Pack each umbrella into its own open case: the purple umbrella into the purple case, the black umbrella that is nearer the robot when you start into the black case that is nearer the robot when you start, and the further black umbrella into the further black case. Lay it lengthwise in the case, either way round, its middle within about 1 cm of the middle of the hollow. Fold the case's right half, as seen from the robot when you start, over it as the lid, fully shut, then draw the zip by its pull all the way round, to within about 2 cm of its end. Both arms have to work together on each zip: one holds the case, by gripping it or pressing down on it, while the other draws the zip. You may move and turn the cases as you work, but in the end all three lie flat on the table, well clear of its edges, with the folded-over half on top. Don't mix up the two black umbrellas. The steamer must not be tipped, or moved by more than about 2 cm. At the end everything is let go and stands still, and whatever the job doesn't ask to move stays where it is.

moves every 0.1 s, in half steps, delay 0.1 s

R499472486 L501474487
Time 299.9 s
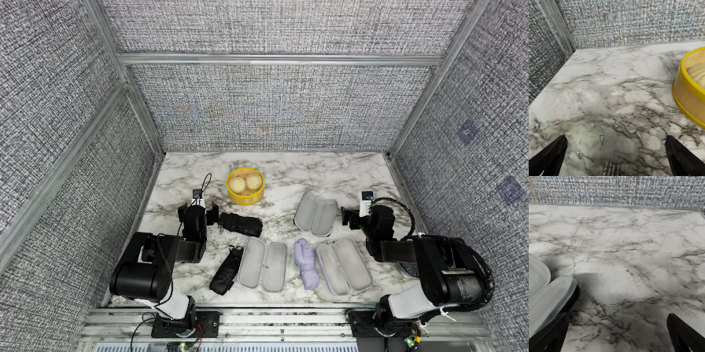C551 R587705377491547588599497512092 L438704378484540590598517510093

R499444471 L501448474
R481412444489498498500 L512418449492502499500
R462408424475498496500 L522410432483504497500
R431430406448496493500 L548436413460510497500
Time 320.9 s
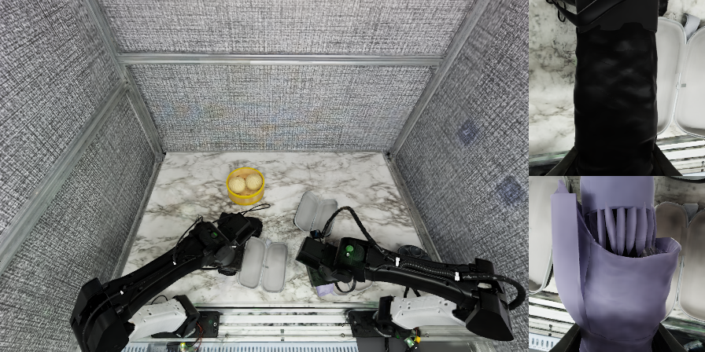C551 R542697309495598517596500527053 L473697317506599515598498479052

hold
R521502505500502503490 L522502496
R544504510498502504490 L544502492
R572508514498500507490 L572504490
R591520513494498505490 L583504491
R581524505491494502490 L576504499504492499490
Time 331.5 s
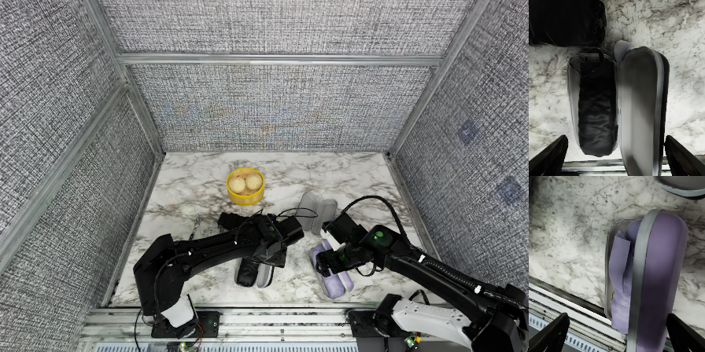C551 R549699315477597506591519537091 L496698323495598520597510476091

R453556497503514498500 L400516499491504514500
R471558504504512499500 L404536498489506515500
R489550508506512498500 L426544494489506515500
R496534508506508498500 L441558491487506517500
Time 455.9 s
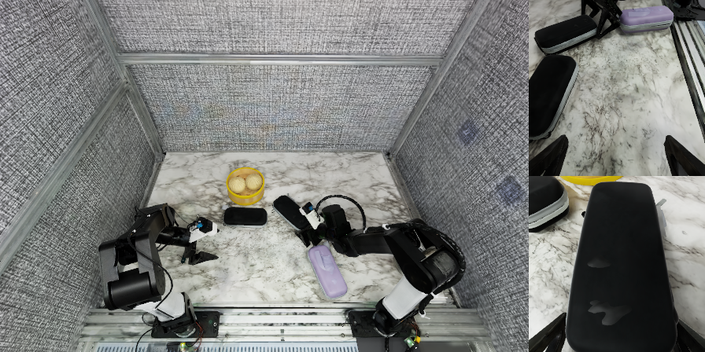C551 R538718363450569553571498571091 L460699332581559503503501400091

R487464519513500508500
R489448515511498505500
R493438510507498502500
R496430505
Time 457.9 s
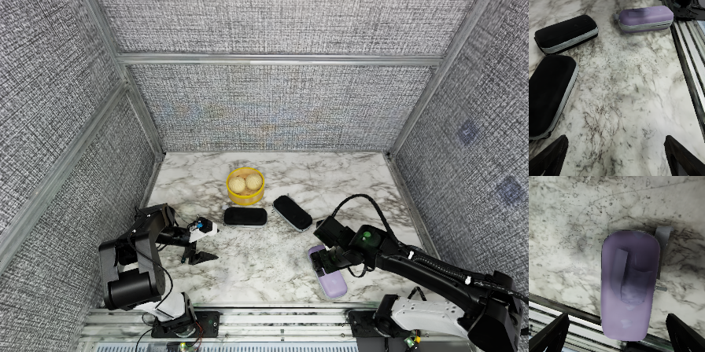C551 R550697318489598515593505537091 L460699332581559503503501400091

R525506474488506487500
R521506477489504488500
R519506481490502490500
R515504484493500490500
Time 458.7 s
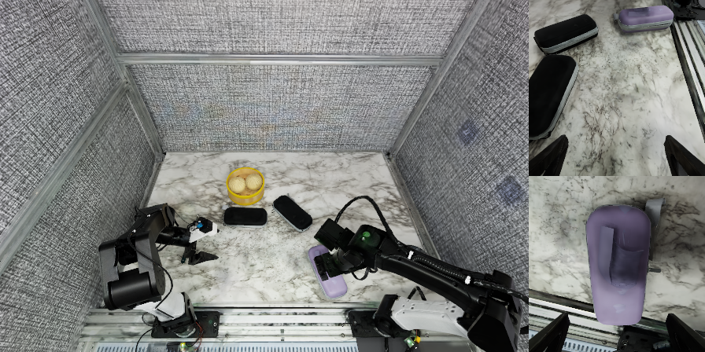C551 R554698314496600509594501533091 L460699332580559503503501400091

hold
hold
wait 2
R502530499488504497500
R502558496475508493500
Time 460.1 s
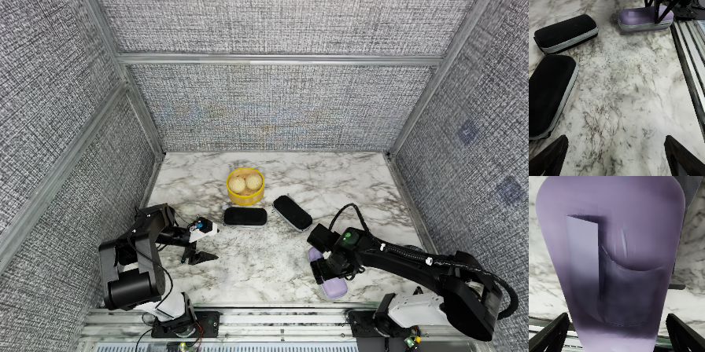C551 R554713314501600498596500529091 L460699332580559503503501400091

R500530497
R502530496
R502528496
R502528496
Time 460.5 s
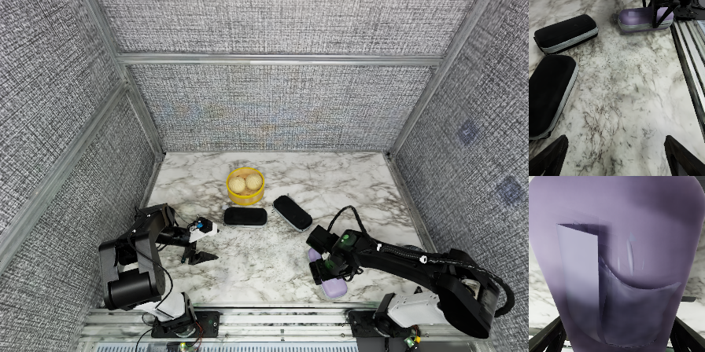C551 R554716314501600498596500529091 L460699332580559503503501400091

R502522496
R504516495
R504512495
R505510494
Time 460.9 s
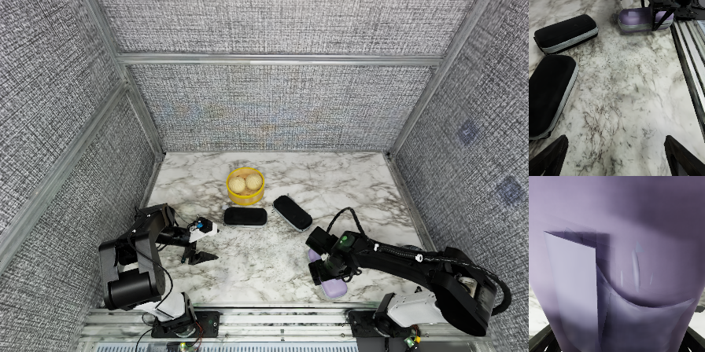C551 R553718314500600499596500529091 L460699332580559503503501400091

R507510492
R507510492
R505508494
R502504496
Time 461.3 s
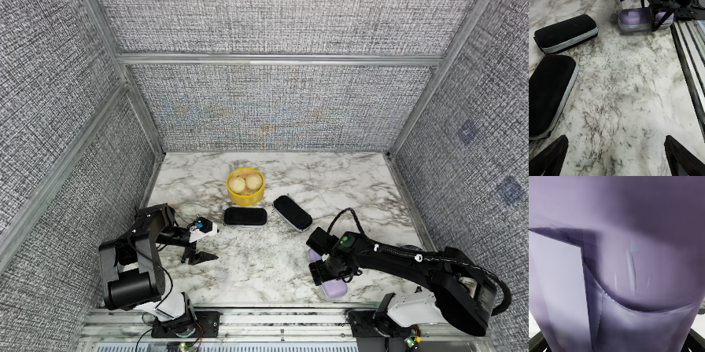C551 R554719314500600498596500529091 L460699332580559503503501400091

hold
R500502500500500500464
R500502500500500500464
R500500500500500500472
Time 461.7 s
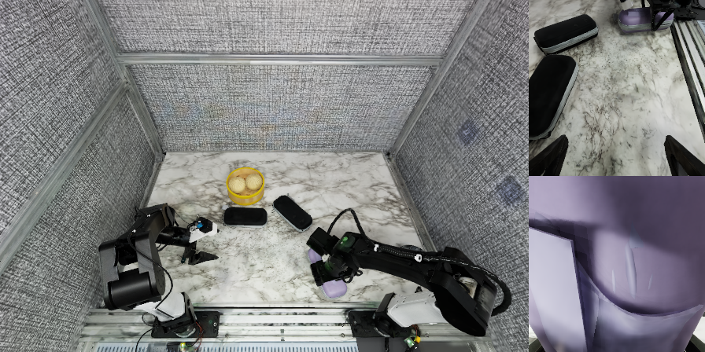C551 R554719313500600497596501529083 L460699332580559503503501400091

R500500500500500500472
R500500500500500500472
R500482500
R500462500
R484450505500490500490
R465438513501478502490
R424446528504456505490
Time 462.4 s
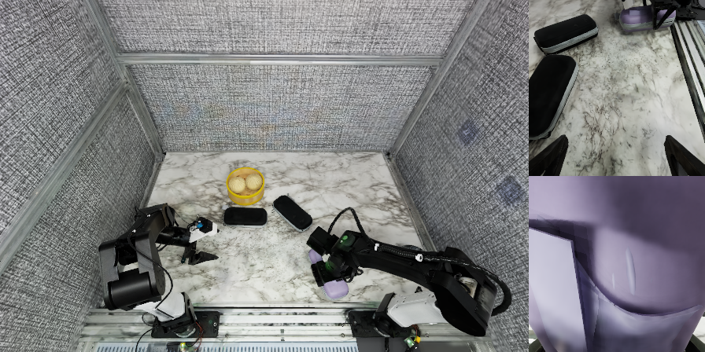C551 R554717313501600495595501531083 L460699332580559503503501400091

R399462535502438503490
R386478534501426502490
R383480536502420503490
R380478539504418505490
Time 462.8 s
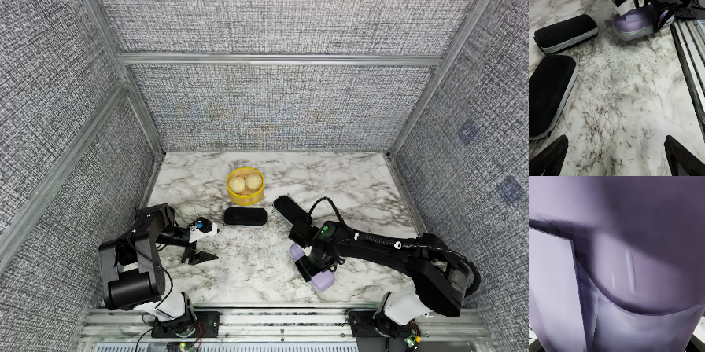C551 R540714318502600495583501556083 L460699332580559503503501400091

R380476539504416505490
R380476536502416503490
R383476534502416503490
R386480531501414502490
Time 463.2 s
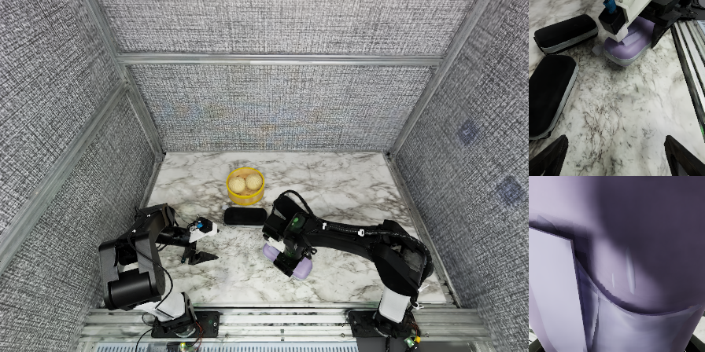C551 R520713325502600496554502584083 L460699332580559503503501400091

R391482530503414500490
R426502517503436500490
R460522507502458499490
R490526497500478497490
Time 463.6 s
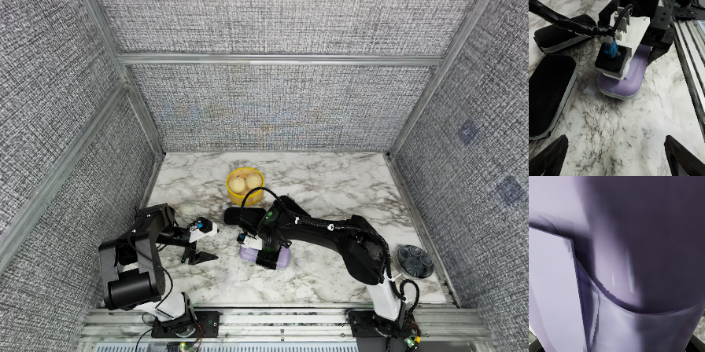C551 R504715330502600498521502598083 L460699332580559503503501400091

R493524500502488499490
R491512502504494502490
R491502502504496502490
R494500499
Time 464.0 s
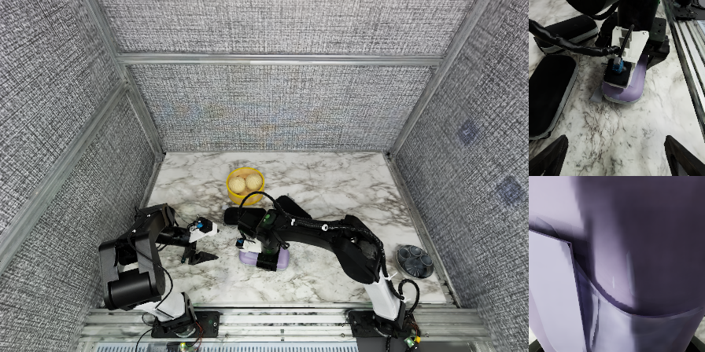C551 R504719330503600497515502599083 L460699332580559503503501400091

R496500498
R496500498
R496500498
R495500496
R496500498
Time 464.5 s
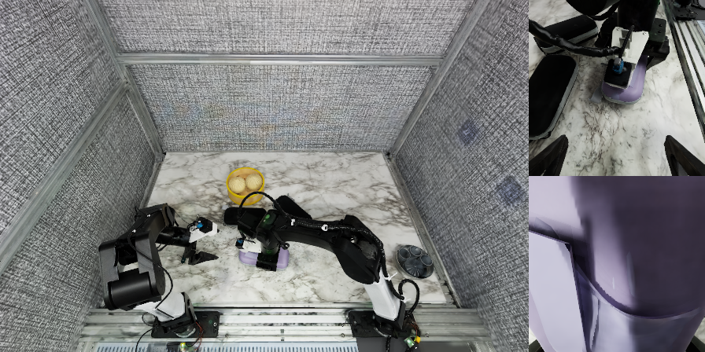C551 R504719330503600498515501599083 L460699332580559503503501400091

R496500498
R496500498
R496498498
R496500498
R496500498
R496500498498500501514
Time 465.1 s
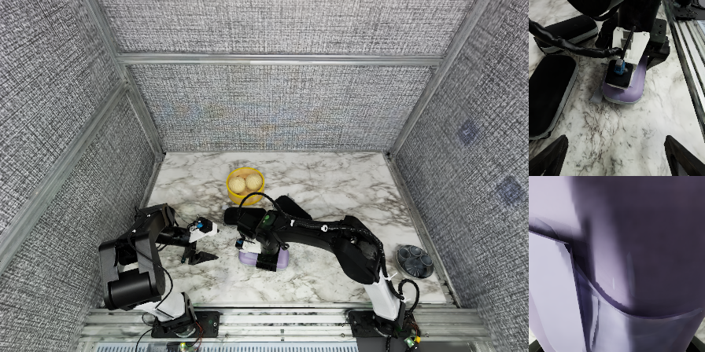C551 R504719330504600499514500599083 L460699332580559503503501400091

R496500498498500501509
R496498498498500501508
hold
hold
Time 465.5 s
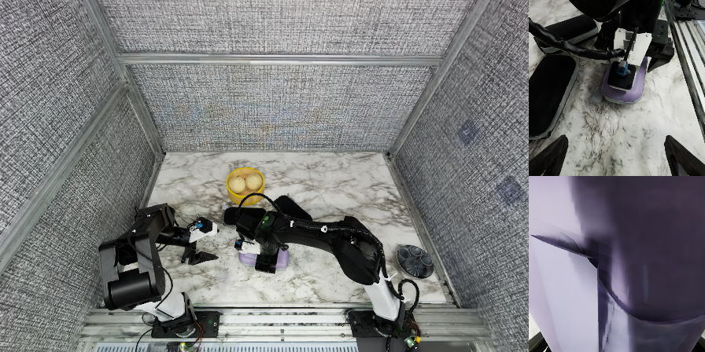C551 R503719329503600499513500599091 L460699332580559503503501400091

R502498503
R503460500
R502420499
R503398500
R510392500
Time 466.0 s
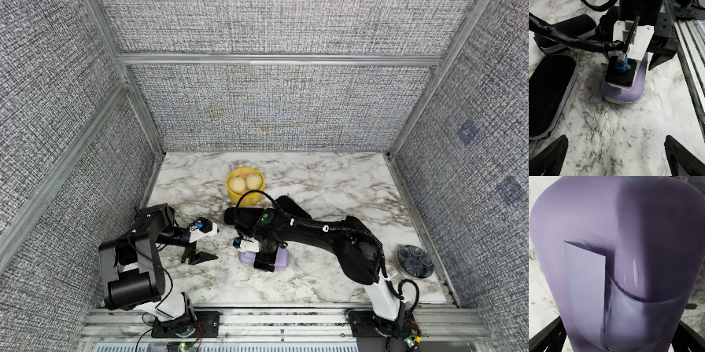C551 R501714330502600499513501599091 L460699332580559503503501400091

R519420509497472502500
R523446518493442508500
R522466533491416514500
R515474544490402520500
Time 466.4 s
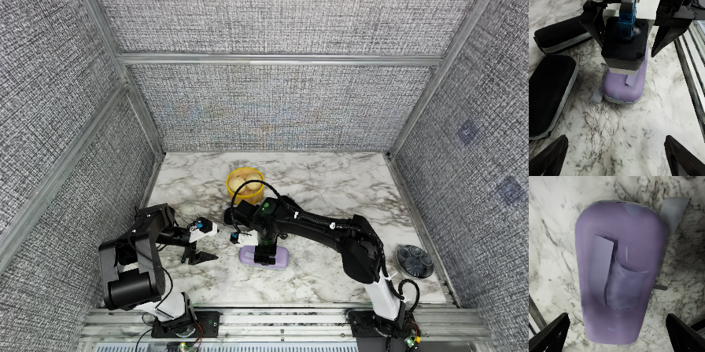C551 R501706332501600496499504600091 L460699332580559503503501400091

R504478546491392524460
R498488541489386523460
R500504534487384519460 L519506499499506496500
R505510531485382516477 L536510498500514493500
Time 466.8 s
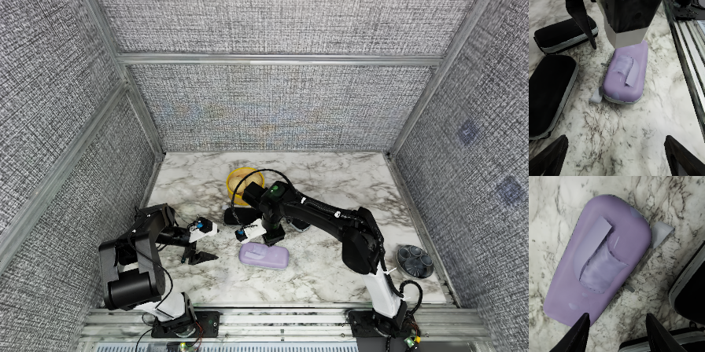C551 R500703343491599491446503584044 L460699332580559503503501400091

R511506529485382516485 L564520495499522486500
R513502528483382517500 L585526497497528480500
R518498507485414511500 L582526500499526478500
R523498488485446503500 L572520507502520479500
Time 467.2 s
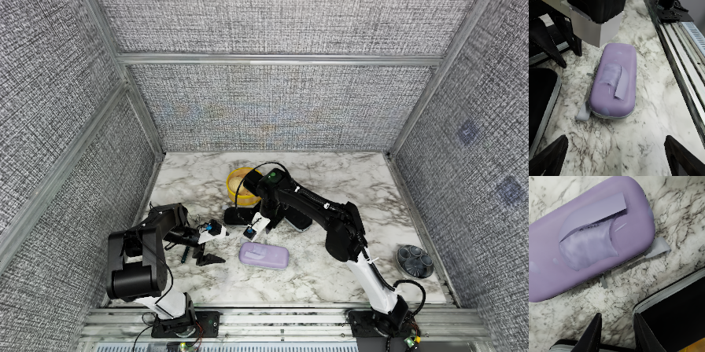C551 R498704352489598484414498551030 L468702330582556491489499401091

R528496470486472498500 L544510512503510483500
R519494476490486497500 L525504511502502486500
R514494482492494496500 L513500511502498489500
R515496484492496496500 L510498510501498492500
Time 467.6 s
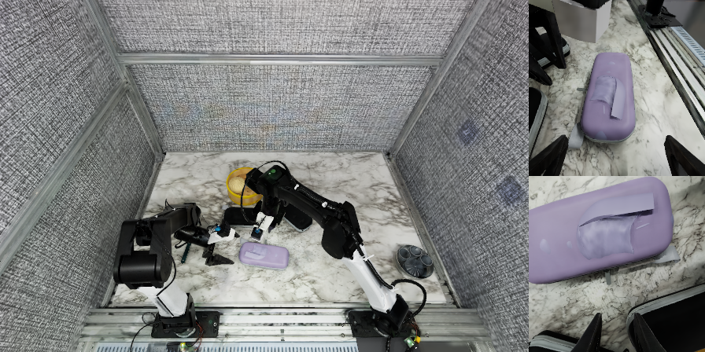C551 R500705351490597480407498536030 L475704330584552485482500402091

R513496488494500495500 L508500507500498493500
R508496491 L508500504498498494500
R504496495 L506500505
L504500502
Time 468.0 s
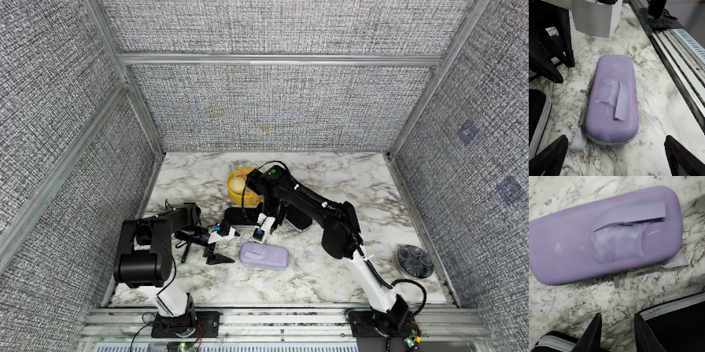C551 R502704349492597477406501534030 L475704331585550486483501401091

hold
hold
hold
hold
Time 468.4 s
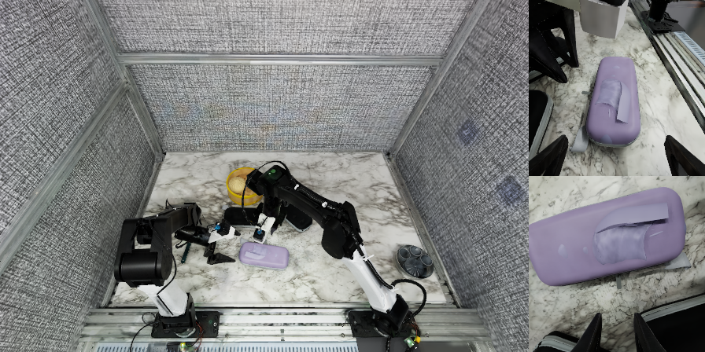C551 R502704349493597476406501534030 L476704331586549486484501401091

hold
hold
hold
hold
hold
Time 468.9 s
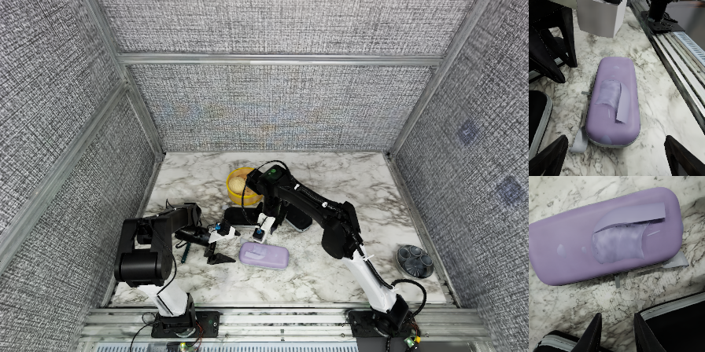C551 R502704349492597476406501535030 L476704331586549486484501401091

R498524497501494502500 L518518501501512502500
R495542494501490502500 L532532504501520502500
R496542495501490502500 L530530508503518500500
R490534497504490505500 L525524517510512500500
R486528498506492508500 L520518520514506499500
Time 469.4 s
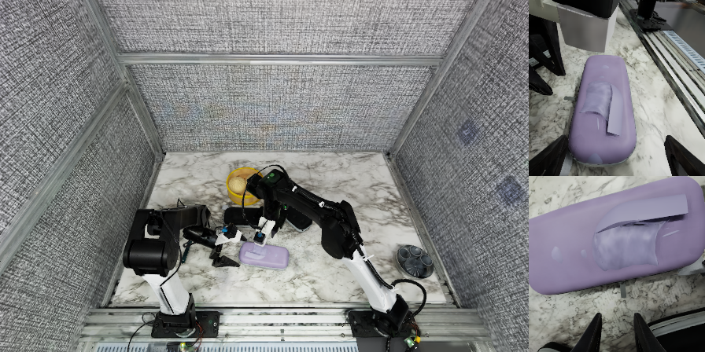C551 R503710348494597474406504534030 L480709329584548476475496403091

R490532493505492506500 L520520517512504499500
R490524493505494506500 L521520512507502500500
R486506498507494510500 L514516509
R486498501507494510500 L512512509
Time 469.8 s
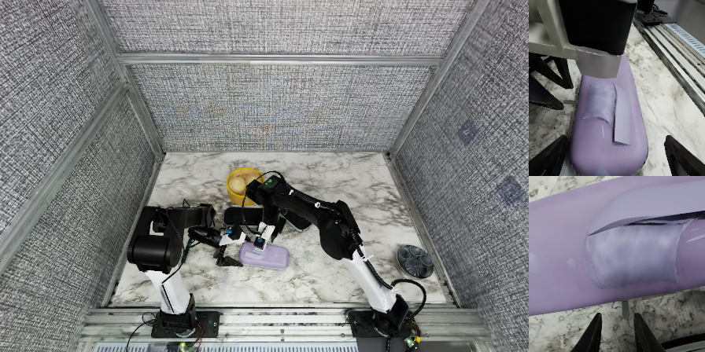C551 R503716346496596473406505532030 L483712330583549475472500404091

R487496499506496508500 L512512509
R489496498506496508500 L512512506
R491500494505496506500 L514514505
R492500493505496506500 L512512506
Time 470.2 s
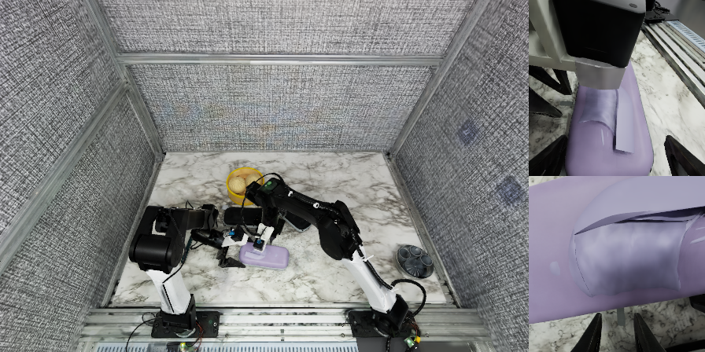C551 R502719347495597474405504532030 L485714330583549476472500404091

R490494497505496506500 L509508506
R492488499505496506500 L505504506
R490484500505496506500 L502502506
R492484499505496506500 L502500506
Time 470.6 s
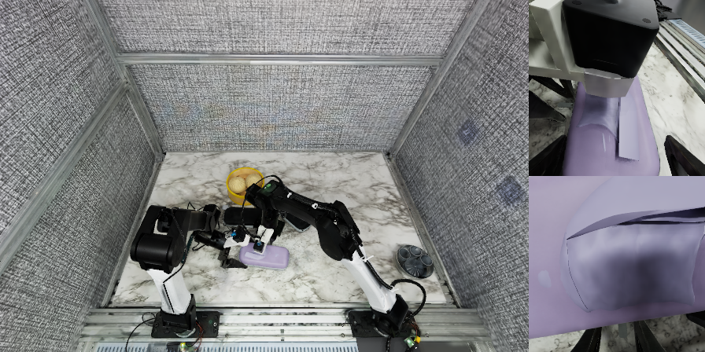C551 R502720346495596474405504532030 L486715330584549476473500404091

R493484500505496506500 L501500504
R493484500505496506500 L501498504
R494484499505498506500
R496488498
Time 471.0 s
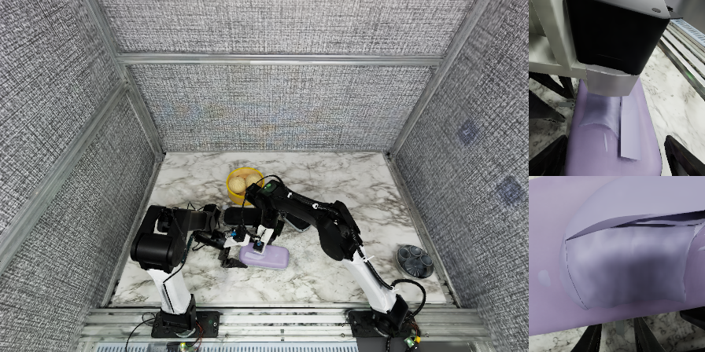C551 R501719346494597475405502531030 L486715330584549477473501404091

R499496498
hold
R500506500
hold
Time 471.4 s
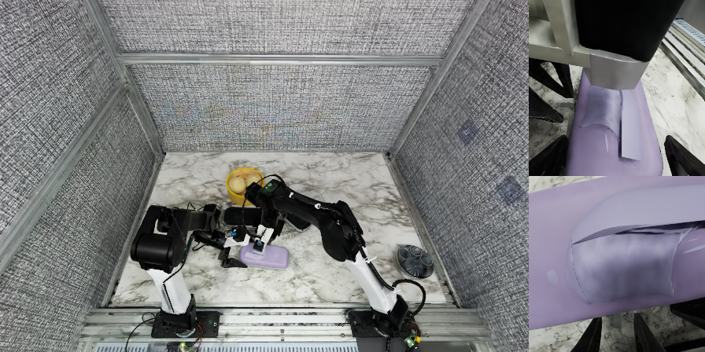C551 R501718346492597477405499531030 L486715330584549477473501404091

hold
hold
R502502499499500498470 L501500502502500499469
R502502499499500498470 L500500500500500500469
R502502499499500498488 L500500500500500500479
